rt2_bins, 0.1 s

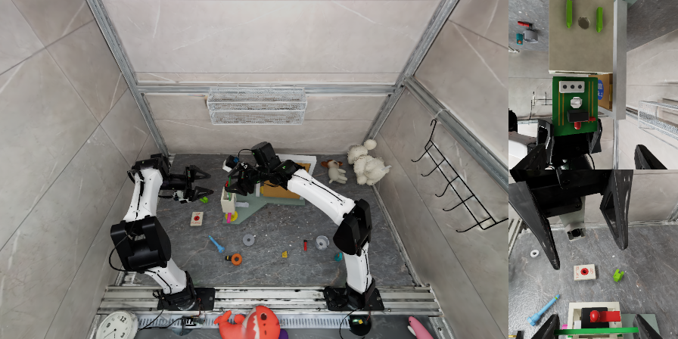R 337 150 275, 7 86 -50, 100 -7 1, 59. L 337 233 271, 24 -87 -42, 97 26 1, 69. Camera -120 63 901, 64 0 -77, 0 -100 0

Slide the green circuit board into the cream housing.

0 129 128 127 128 128 128 206 128 128 128 128 128 128 67
